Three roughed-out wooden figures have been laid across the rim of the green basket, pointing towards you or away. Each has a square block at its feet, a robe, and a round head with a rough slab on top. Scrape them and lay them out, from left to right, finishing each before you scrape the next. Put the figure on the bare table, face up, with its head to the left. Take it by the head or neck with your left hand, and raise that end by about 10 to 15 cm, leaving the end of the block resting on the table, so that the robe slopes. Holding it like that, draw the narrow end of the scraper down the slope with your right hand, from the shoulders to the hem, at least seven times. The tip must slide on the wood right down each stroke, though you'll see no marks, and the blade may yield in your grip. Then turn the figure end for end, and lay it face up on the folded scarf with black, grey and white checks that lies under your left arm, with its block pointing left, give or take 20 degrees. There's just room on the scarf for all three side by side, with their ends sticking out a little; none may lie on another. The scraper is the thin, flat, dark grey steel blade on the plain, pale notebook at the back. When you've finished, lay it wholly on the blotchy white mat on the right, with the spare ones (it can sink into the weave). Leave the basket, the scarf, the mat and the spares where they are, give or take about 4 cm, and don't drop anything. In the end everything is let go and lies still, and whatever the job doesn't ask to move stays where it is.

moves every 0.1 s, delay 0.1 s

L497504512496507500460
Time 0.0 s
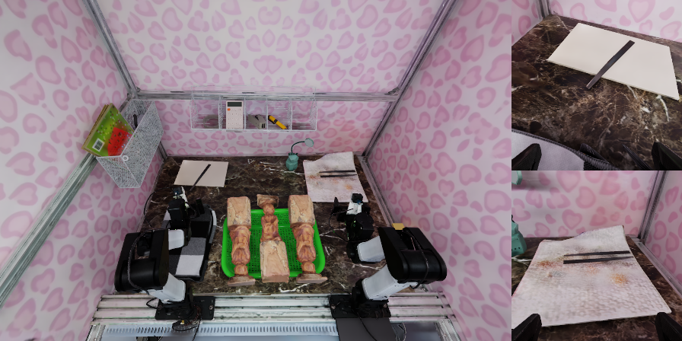C549 R596694377515516598599494486093 L423705381486547587597487522092

L494508524492515501460
L493510535490521502460
L495510538489525503475
L500514534487529504484
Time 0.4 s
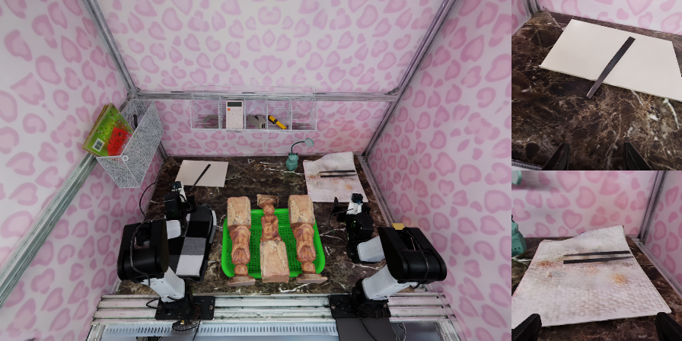C549 R596694377515516598599494486093 L419706389494552585598489514038

L502517532486530505500
L501519529486530506500
L502520526486530507500
L504517513489523505500
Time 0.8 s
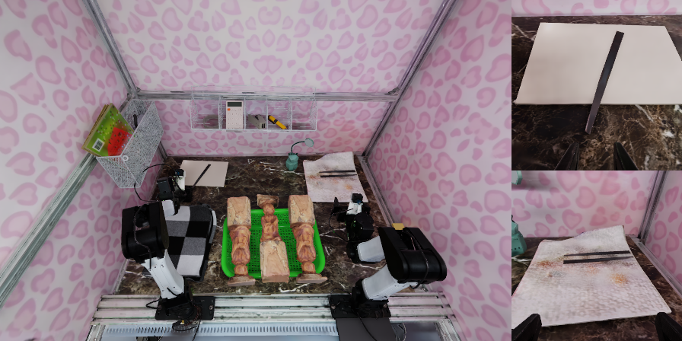C549 R596694377515516598599494486093 L417709402511562578599495490029

L504517508491520504500
L504518506492517504500
L501514507494513502500
L501515506496511502500
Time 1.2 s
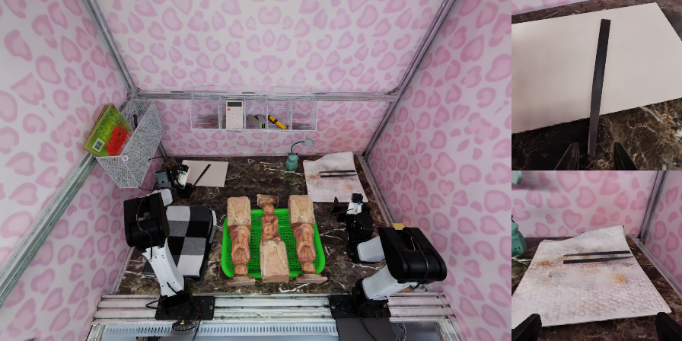C549 R596694377515516598599494486093 L417713408521569569596500471029

L501514504497509501500
L500513506497508501500
L500513505498506500500
L501510504499504499500
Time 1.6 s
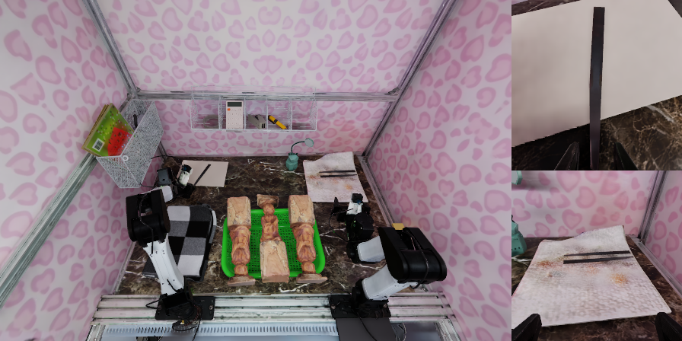C549 R596694377515516598599494486093 L417717409523572566594501466029

L502510502500503498500
L502509503
L502509505
L502510505
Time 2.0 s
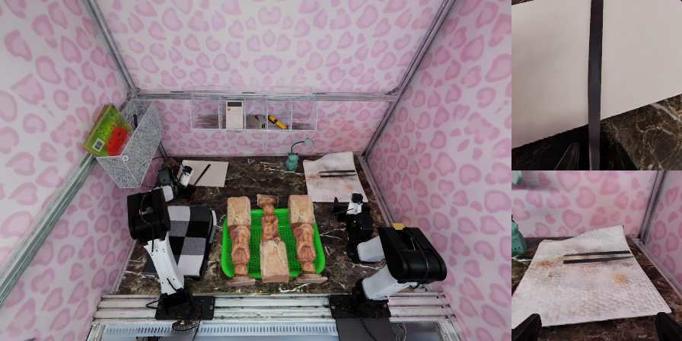C549 R596694377515516598599494486093 L417719410524572565594500465029

L502508505
L502505504
L502505503
L502505502
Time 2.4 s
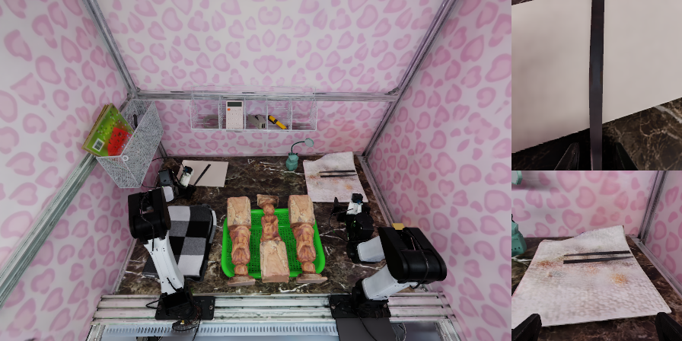C549 R596694377515516598599494486093 L417720410524572565594501465029

L502505502
L502505502
L502505501
L501505499
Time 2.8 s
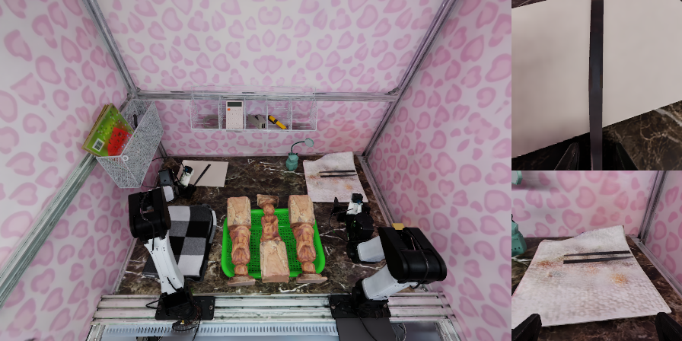C549 R596694377515516598599494486093 L417720412526571566593500463029

L501505498
L500505497
L500505497
L500505496
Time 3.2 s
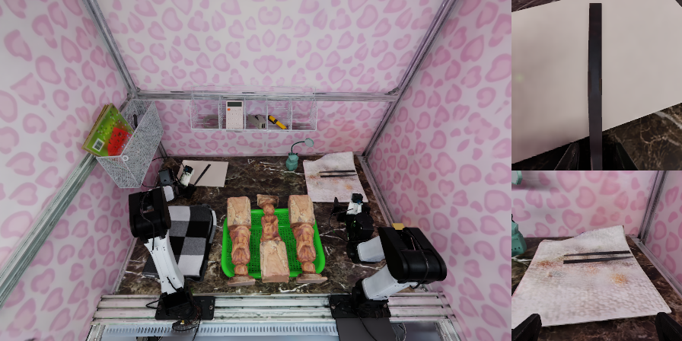C549 R596694377515516598599494486093 L418720412526570566593500462029

L500505496
L500505496
R500500500500500500460 L500505496498499500472
R500500500500500500460 L500505496498499500472
R500500500500500500463 L500505496497499500489
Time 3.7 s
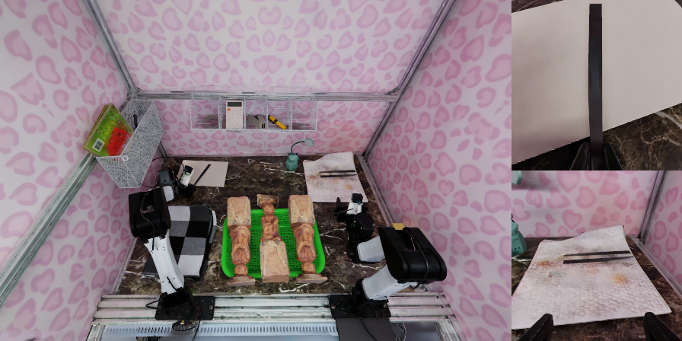C549 R596694377515516598599494486054 L417720412527570566593501462009

R500500500500500500482 L500505496497500500492
R500500500500500500491 L500505496498499500492
L500504497498499500492
L500504497
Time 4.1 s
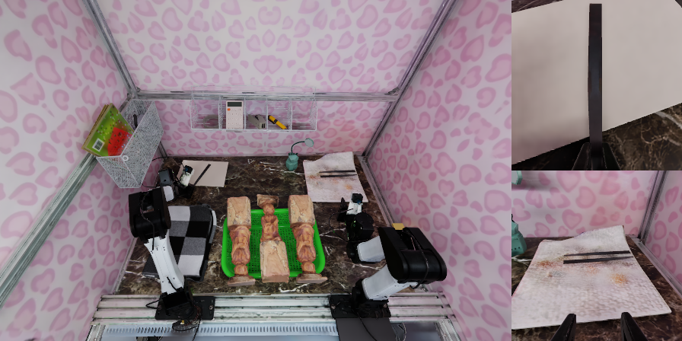C549 R596694377515516598599494486037 L417720412527570566593501462009

L500504497
R491501506498492500500 L501496498500500500492
R482503512496485499500 L501488499502500499492
R473504517495478499500 L507481497503502498492
R470504519495475498500 L512474496504504498492
R467508517493473498500 L524471492505510498492
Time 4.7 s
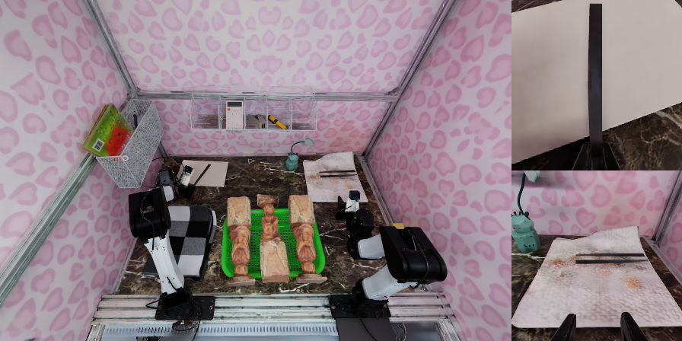C549 R590694381500518598600494501037 L418720411527570566593500462009

R465511516492472498500 L535468492506515498492
R464512515492471498500 L541466493508520498492
R464513515492471497500 L546465495509523499492
R465513513491471497500 L546464497511524499492
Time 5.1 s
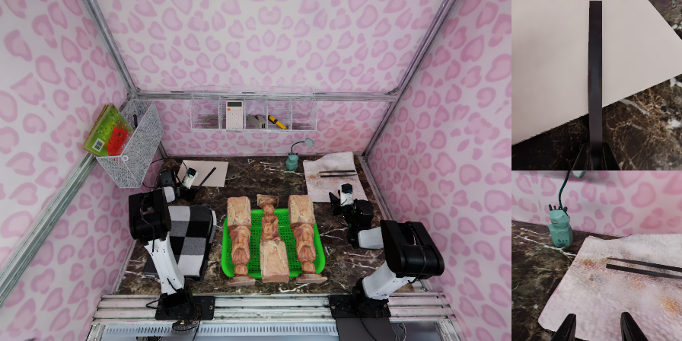C549 R583695387478523595597493524037 L425720406535572560589496454009

R465512512491471497500 L544464498511524499492
R465512511491471497500 L542464499512524498492
R466515509491472497500 L541464501512524498492
R465517507491472496500 L541464503512524498492
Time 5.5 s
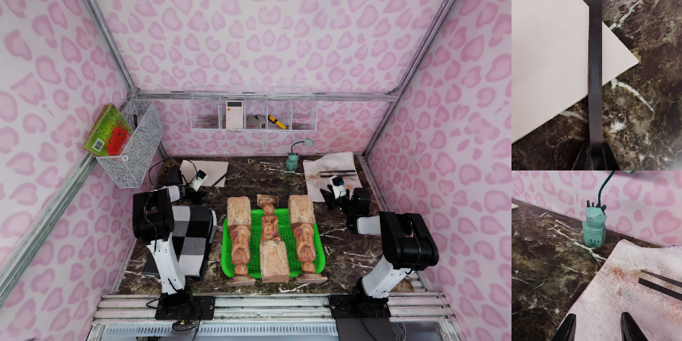C549 R573696394456529585587492549037 L436720402547572551577494437009

R464516506491471496500 L542464506512525498492
R463515506491471496500 L541464509513525498492
R461514504491470496500 L539466511513524498492
R461516501490470496500 L539470510511524497492
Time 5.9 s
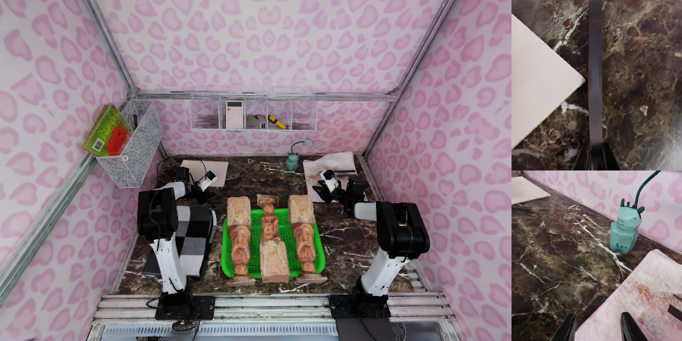C549 R565698400438536570572491569037 L447718400557572540563493422009

R461517499490470496500 L540472509510524497492
R460518496489471496500 L541471509510524497492
R459518494489471495500 L541471507510524496492
R457518490489471495500 L541470507510524496492
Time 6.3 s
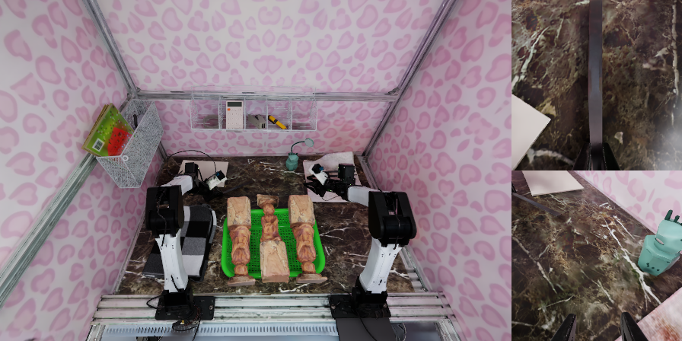C549 R554700405425543549551491586037 L457718400563573526545493411009

R457517487489471495500 L541471506510523496492
R458517483489473495500 L539472506509521495492
R462516479489477495500 L535472505509519495492
R468515478489480496500 L530473506508516494492
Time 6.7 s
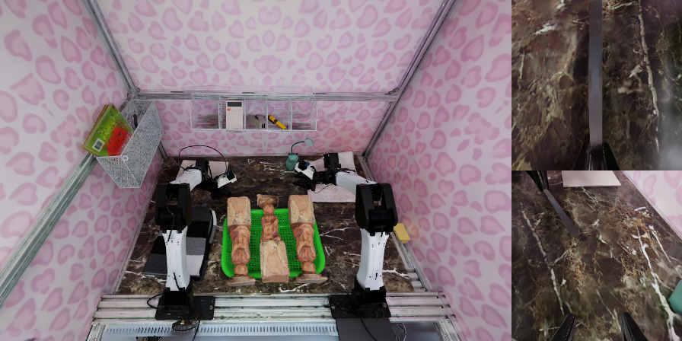C549 R542702408419551527526491596037 L467717399567573513526494404009

R478513479490486498500 L522473507508512494492
R483511482491488499500 L520473508508511494492
R486510483492490499500 L520473508509510494492
R485508486493491500500 L520473509509509494492
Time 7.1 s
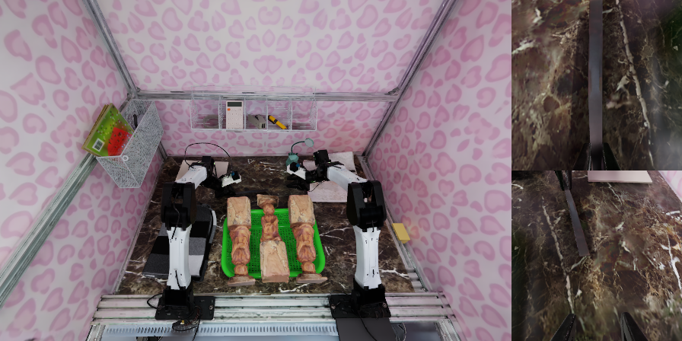C549 R535705406418556513512494599037 L472716399567574504514493401009

R484507486493492500500 L520474508509508493492
R485507487493492500500 L519474510509507493492
R487506489494493500500 L518475511509507493492
R488507489494493500500 L518474511509507493492
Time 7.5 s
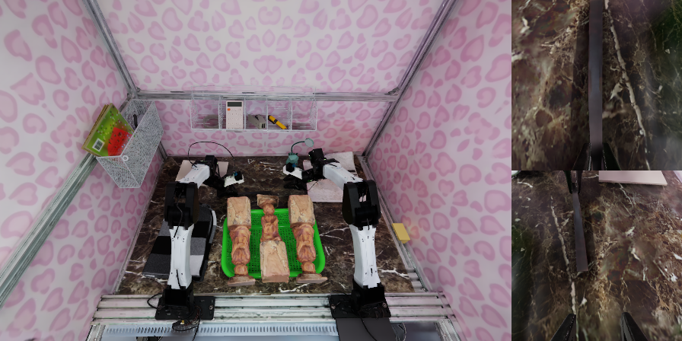C549 R531705405419557508506494600037 L475716398567574501509493401009

R489507488493494500500 L518474511509507493492
R492507489494495500500 L516474510509505493492
R494507489494497500500 L514474510509504493492
R496506489494498500500 L512474510508503493492
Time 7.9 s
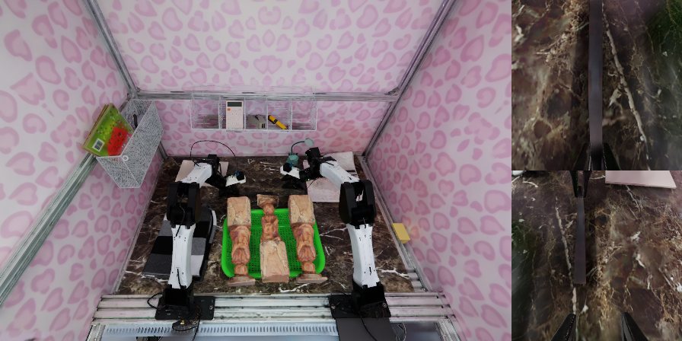C549 R529705404419558504502495600037 L476716398567574498505493400009

R497506491494498501500 L511474511509502493492
R497506491494498501500 L511475512509502493492
R497506492495498501500 L512475512509502493492
R496505493496498501500 L511476512509502493492
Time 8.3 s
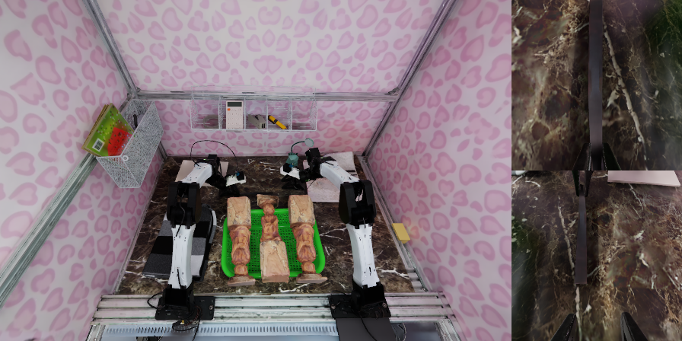C549 R529706404419559503501497600037 L477715398567574498505493400009

R497502494497499501500 L508479510508502495492
R497499497 L505484507506501496492
R498497499 L501488504504500498492
R499498500 L500491502
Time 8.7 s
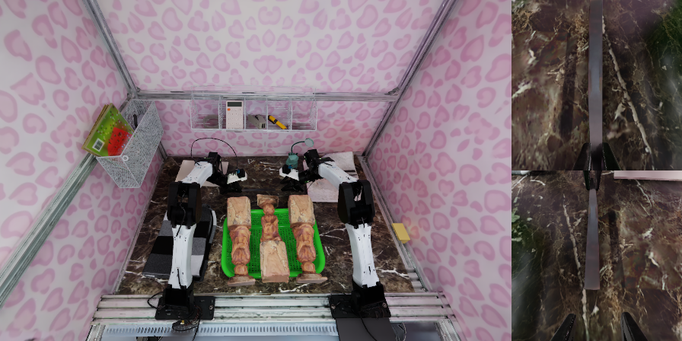C549 R528707402419559500500500600037 L480712401571570501503498400009

L499492501
L499494500
L499498499
L498502498
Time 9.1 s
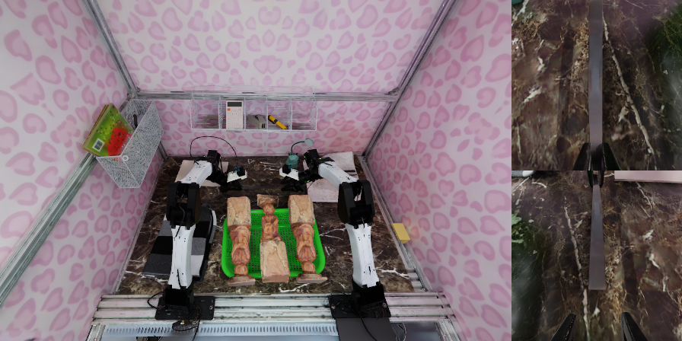C549 R528707402419558500500500600037 L480709402572569503502502400009

L499505497
L499505497
L499504498
hold
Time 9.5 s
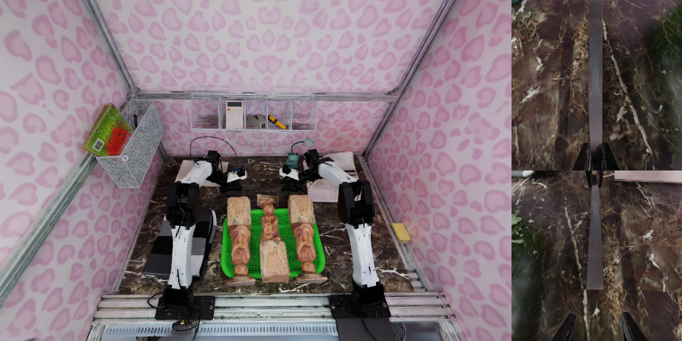C549 R528707402419558500500500600037 L480710401572570502502501400009

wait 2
R492502499
R485504497
R485504496
R485505495
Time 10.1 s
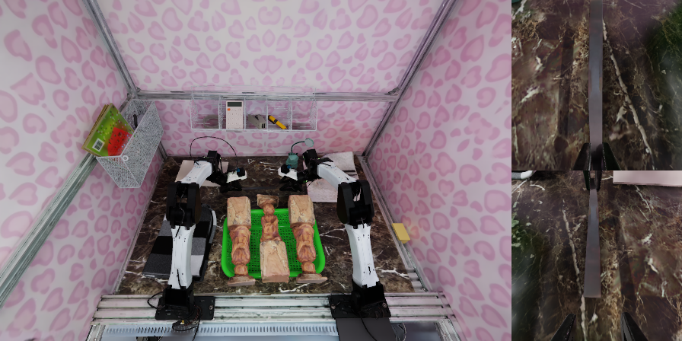C549 R525707402418558500500499600037 L480710401572570502502501400009

R488504498
R490503500
R492503500
R493504499
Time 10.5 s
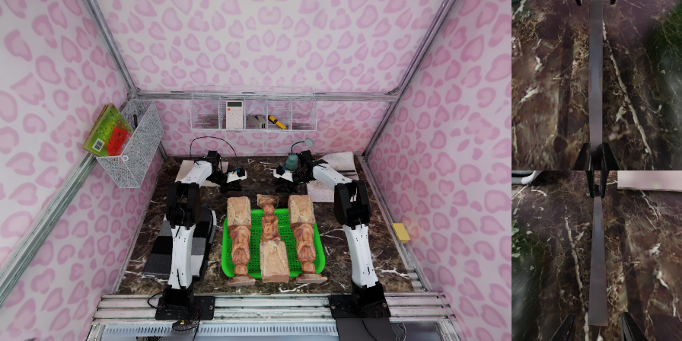C549 R520707401418557499499500600037 L480710401572570502502500400009

R494505499
R494505500
R493505500
R496505501
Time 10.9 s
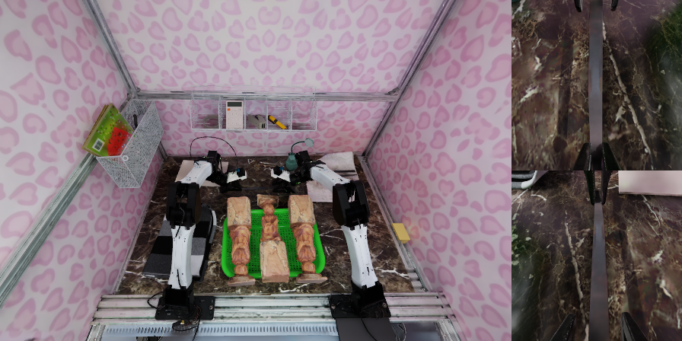C549 R517707401417556499499500600037 L480710401572570502502500400009

R499505501500502498500
R502506502500502498500
R503506502500502497500
R503506501500502497500
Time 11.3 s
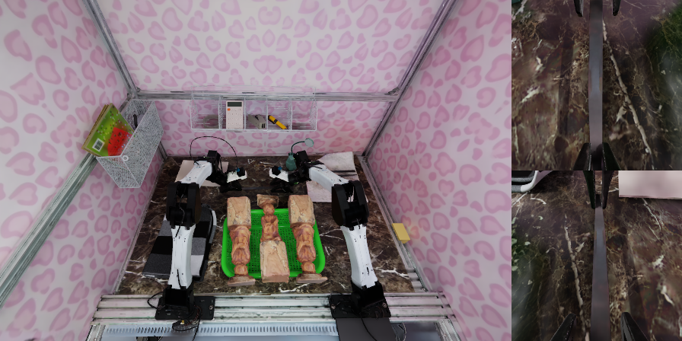C549 R516707401417556499499500600037 L480709401572570502502501400009

R504506501500501497500
R503505500
R503503500
R502503500
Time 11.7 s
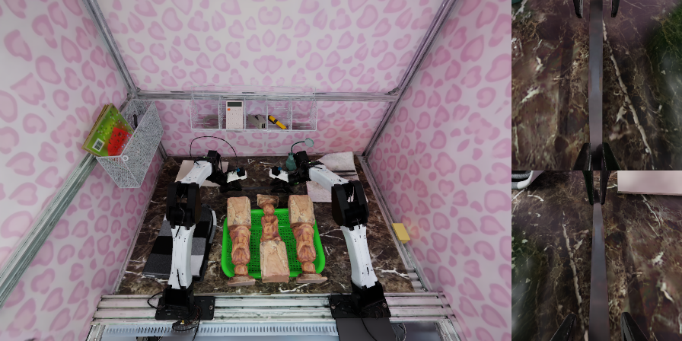C549 R516708401418557500500500600037 L480709401572570502502501400009

R501502499
hold
hold
hold
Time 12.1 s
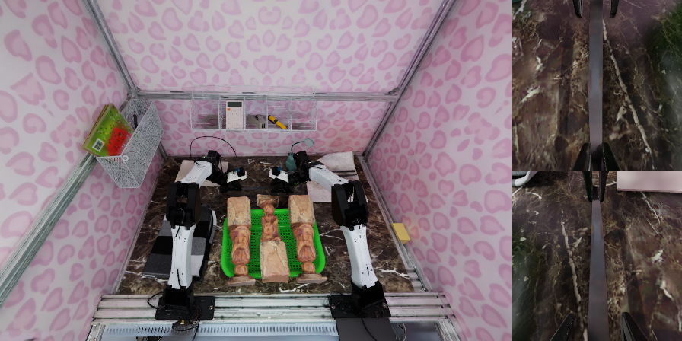C549 R516709401418558500500500600037 L480709401572570502503501400009

hold
hold
R500500500500500500463
R500500500500500500463
R500500500500500500486
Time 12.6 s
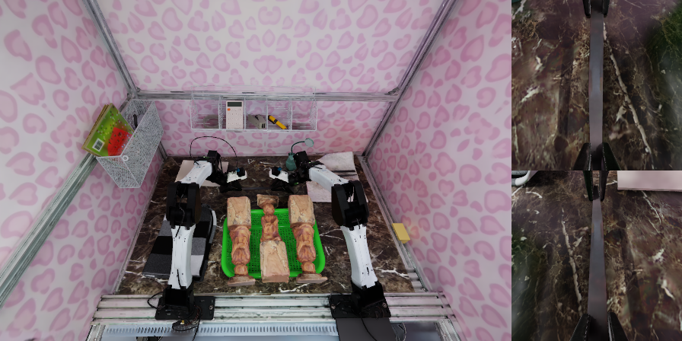C549 R516709401419558500500500600015 L480710401572570502502501400009

R500500500500500500486
R500500500500500500486
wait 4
L500501500499500500540
L499501500500500500540
R512495501501501499490 L491488499499499501540
R524490502502501497490 L483476496499498501540
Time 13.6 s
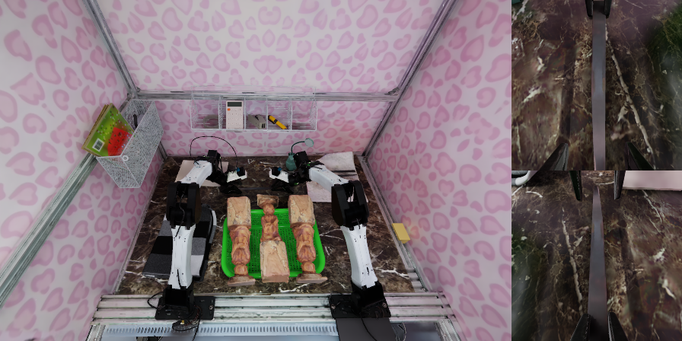C549 R517709400419558500500501600015 L480709401572570502502501400053

R529486502502501496490 L480470496499498502539
R537473507506502492490 L479456492499491505520
R540461509510503489490 L482442487499485508500
R540448510514503485490 L487431482499480511500
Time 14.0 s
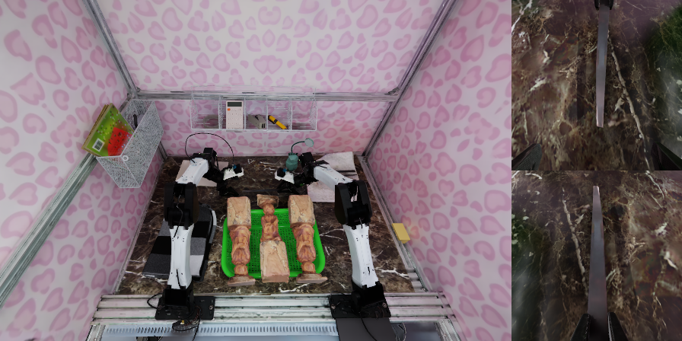C549 R527711400424565500503503600015 L475703400569572504509497400092

R540439510517503483490 L490426480498477511500
R540439507519503482490 L492436478496475511500
R541446504518503481490 L495450473493475511500
R541453499517504481490 L497462468491474510500
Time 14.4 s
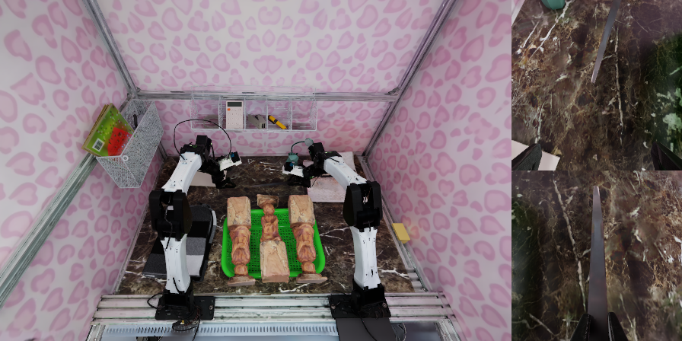C549 R537699403434574511504490599015 L473682396560578518529500404092

R542459496517504481490 L497465465491473510500
R541462492517504481490 L498469461493471509500
R540462492519504482490 L499471459494471508500
R539461493520503483490 L500477456495471507500
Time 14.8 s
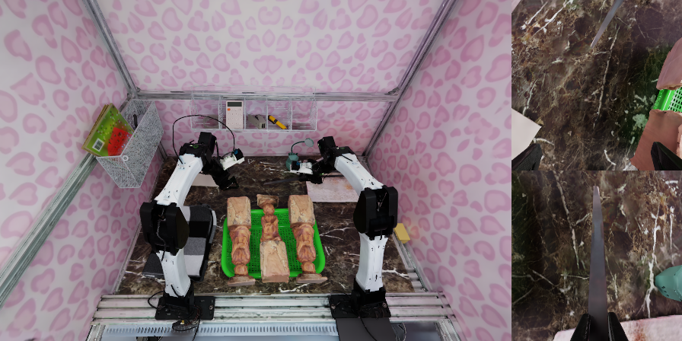C549 R550689399451584524504475597015 L475671383547585523553494416092

R538460495522503483490 L500480459496470507500
R528466501519502487490 L497488471498477505500
R527467501519502488490 L496490471499477505500
R527466500520502488490 L496493467499476505500
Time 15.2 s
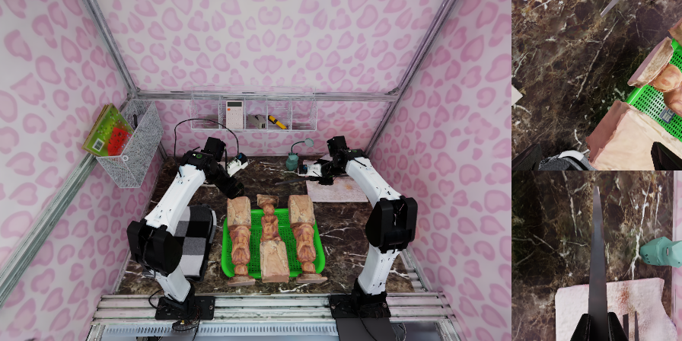C549 R558682396462586535501463593015 L478667372538588527568493427092

R525470500517502490490 L496493471500479504500
R526464500519501490490 L499490468501479503500
R527461501521500489490 L497492466501477503500
R524467499519500490490 L494496469500478503500
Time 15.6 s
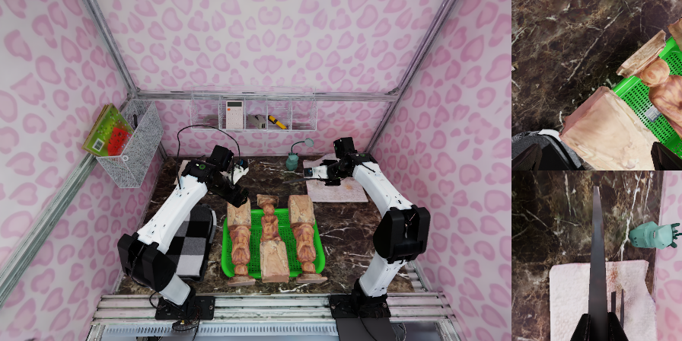C549 R565678393471585544496453588015 L480666362529591530580494441092

R525464499520500489490 L495497466500478503500
R525463500521500489490 L494498465500476503500
R524465500520500490490 L492500467500478503500
R525463499521499490490 L492501465500477502500
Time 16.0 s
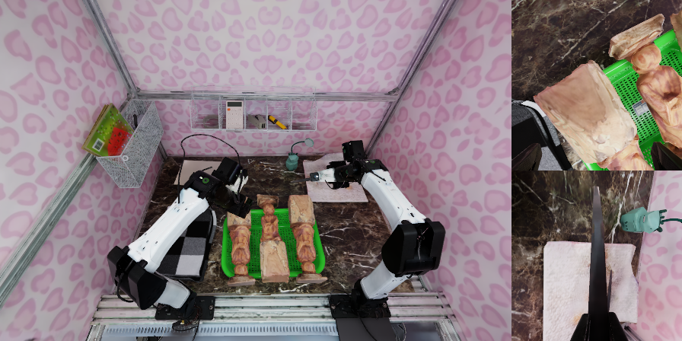C549 R572673390478582554490443582015 L482667350522592531590494456092

R526461499522499489490 L491503464500475502500
R524464500520499490490 L490504468500477502500
R524462499521498490490 L492507467499477502500
R522463500521498490490 L491510471500477502500
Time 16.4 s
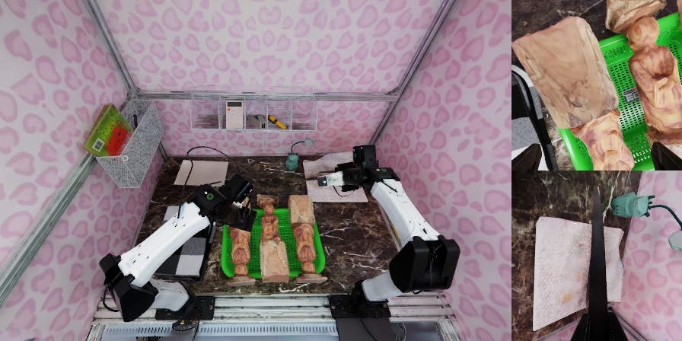C549 R578668387484576563483435574015 L483668338516594531596493472092

R521465499520498491490 L491512472500478502500
R515467502517498493490 L490508481501482501500
R513469503516498494490 L490506487502484500500
R511471503515498495490 L490505490503486500500
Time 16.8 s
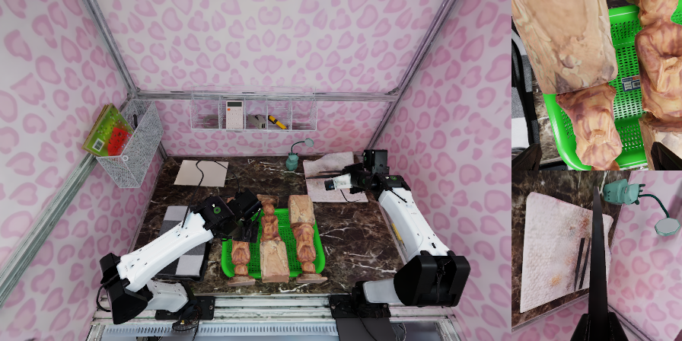C549 R584664385488570571476429566015 L484672329510595529599494488092

R511473501514499495490 L491506490503488501500
R509471502514498496490 L492505491503490501500
R507471502513498497490 L492504494503491501500
R506472503513498497490 L491504495503492501500
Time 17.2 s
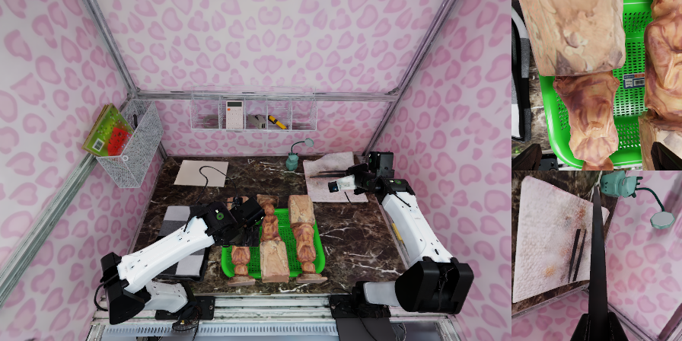C549 R587662384490566574471427561015 L485675325507596528600493499092

R505474502512499498490 L491503495503493501500
R505474502512499498490 L491504495504494501500
R505474502512499498490 L491503495504494501500
R504475502511499498490 L491501498504495501500
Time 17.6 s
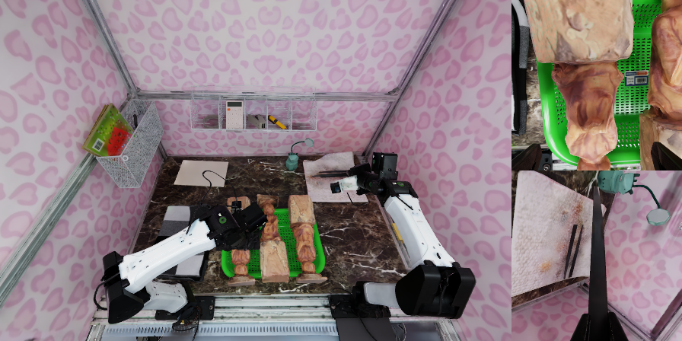C549 R589660383490564576469425559015 L485677322506596527600493504092

R502476503510499499490 L492498501505497501500
R501477503510500499490 L491498503505498501500
R501478504510500500490 L491498503505499501500
R502478504510500500490 L491498503505499501500
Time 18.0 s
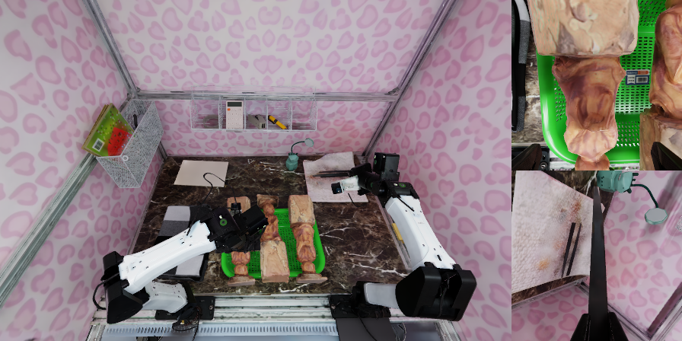C549 R589660383490563577468425557015 L485677322505596527600493506092

R501480503508500500490 L491498503505499501500
R501487503505500500490 L493497503504499501500
R500493502 L496498502
R500497501 L498500501
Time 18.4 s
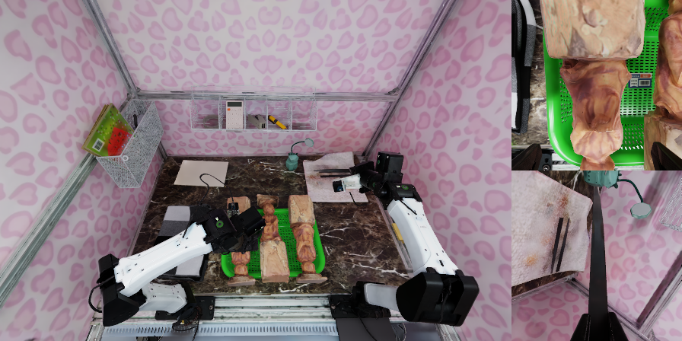C549 R589655384490557581468421552015 L483677323505595531600493506092

R500498501
R500498501
R500498501
R500498501
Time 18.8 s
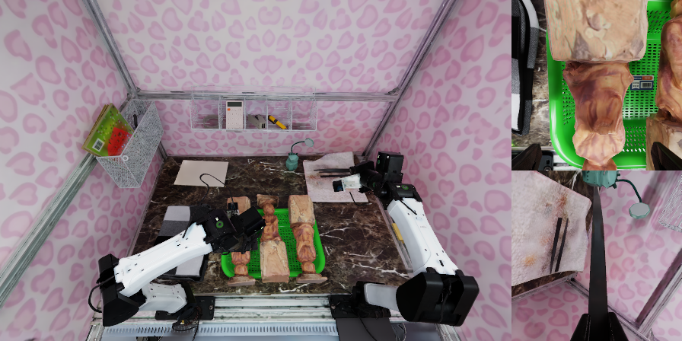C549 R589655384490557581468421552015 L483677323504595531600494507092

R500498501
hold
hold
hold
R500502500
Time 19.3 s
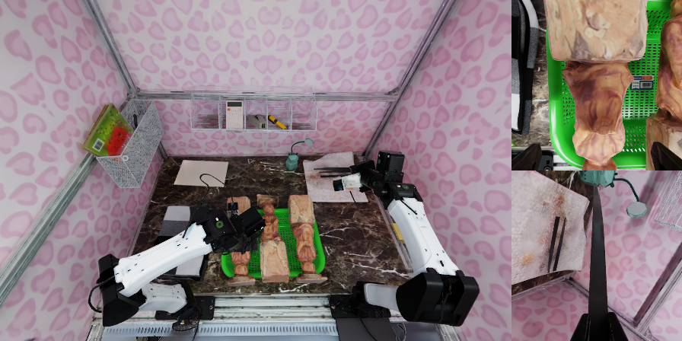C549 R589654384490556582468420551015 L483677323504595531600494507092

R500502500
R500503500 L502512504
R500503499 L503523507
R500503499 L503522507
R500503499 L505519510
R500503499 L507516512
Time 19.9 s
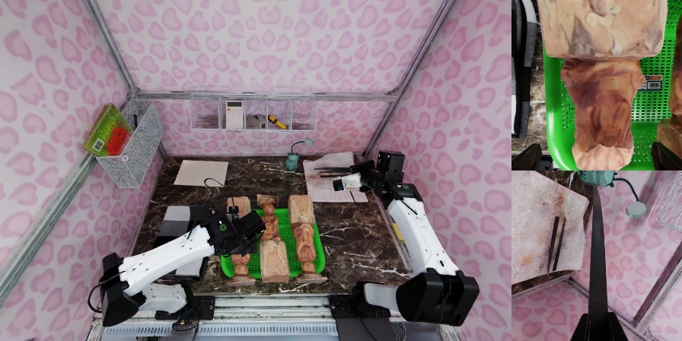C549 R589654384490556582468420551015 L482683323503595530600495507092

R500503499 L506518511
R501503499 L506517509
R501502500 L506512507
R500502500 L505511507
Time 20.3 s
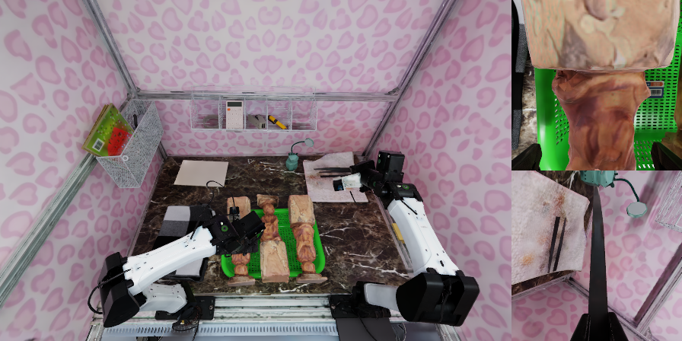C549 R589654384490557582468420551015 L483687325504595532600494507092

L504511506
L503513506
L503513505
L503513505
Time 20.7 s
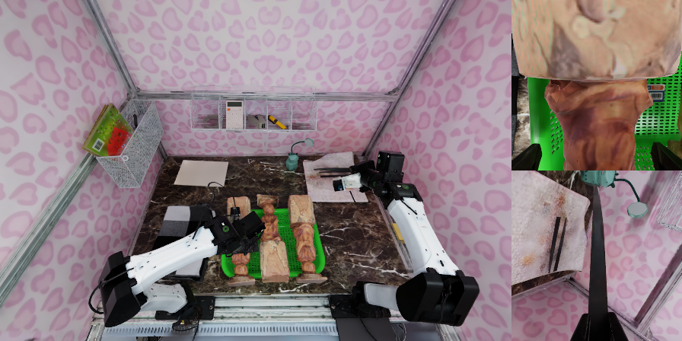C549 R589654384490557582468421551015 L483690326504595532600493507092

L503511505
L503509504
L503506503
L503505502
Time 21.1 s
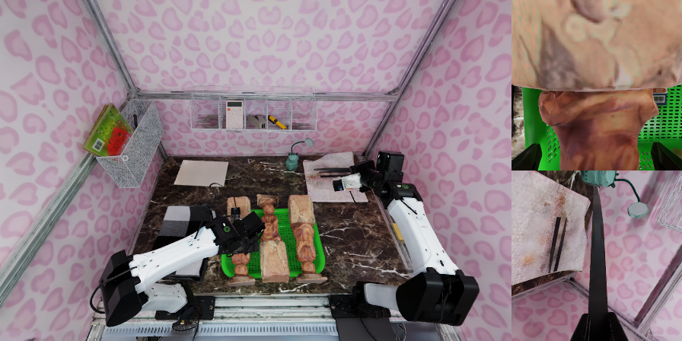C549 R589654384490557582468421551015 L484691327504594533600493507092

L502505502
L502505501
L501504501
L501502500
